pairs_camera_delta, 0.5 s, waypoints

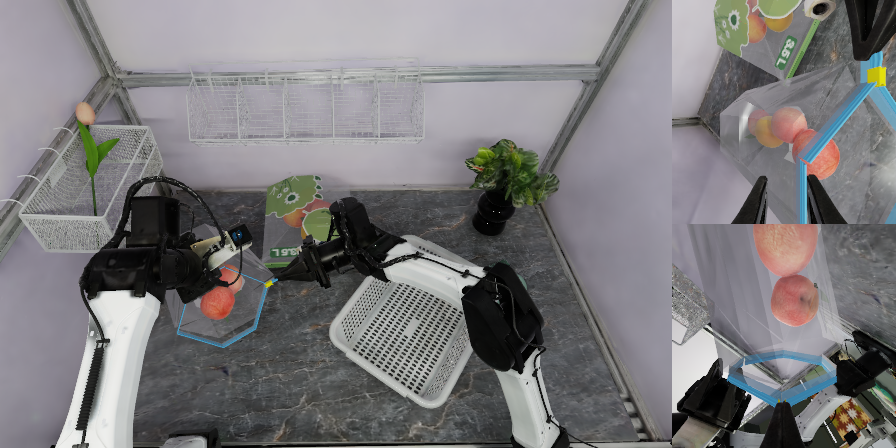R -111 105 786, -93 37 -3, 35 90 25, 1. L -232 80 718, 12 9 99, 50 86 -14, 25. Camera 872, 0 -64 -77

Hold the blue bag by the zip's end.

R: position x=-1 y=-2 z=-2 rotation rx=+0.2 ry=-0.1 rz=+0.3 grip=-1 | L: position x=+20 y=+6 z=-30 rotation rx=+5.3 ry=-2.8 rz=+1.6 grip=+14
